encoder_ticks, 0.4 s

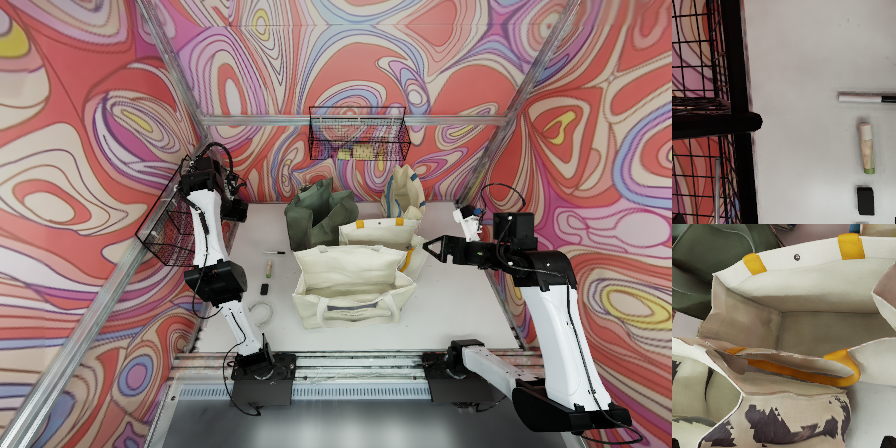R joints 3 60 83 -70 -31 11, 234 -209 349, 57 54 -62, 24 -83 -50, 92. L joints 15 114 136 -89 -5 21, 406 434 290, 34 18 -92, -4 -98 -20, 92. Camera -124 67 893, 63 1 -77, 0 -100 -1
2081,2726,2991,1252,1700,2173,92,2223,3348,3594,1036,1996,2291,92

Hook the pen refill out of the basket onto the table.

2081,2726,2991,1252,1700,2173,92,2226,3358,3592,1040,1999,2301,92
